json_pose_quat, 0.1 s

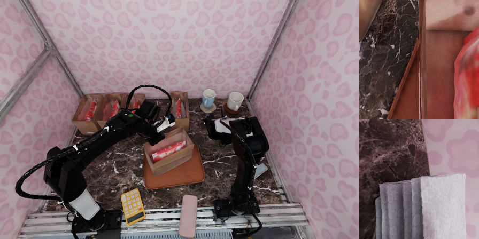R 329 -406 70, 10 -87 -49, -17 -50 85, 53. L 295 10 187, 19 -43 -88, -91 -40 0, 3. Camera -137 -26 881, 61 -7 -79, -10 -100 1
{"right": {"position": [0.329, -0.406, 0.070], "rotation": [0.497, 0.862, -0.051, 0.085], "gripper": 0.053}, "left": {"position": [0.295, 0.010, 0.187], "rotation": [0.135, 0.813, -0.529, 0.203], "gripper": 0.003}}

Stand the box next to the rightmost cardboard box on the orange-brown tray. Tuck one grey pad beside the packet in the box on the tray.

{"right": {"position": [0.313, -0.436, 0.074], "rotation": [0.517, 0.852, -0.042, 0.074], "gripper": 0.054}, "left": {"position": [0.280, -0.029, 0.185], "rotation": [0.188, 0.712, -0.653, 0.174]}}
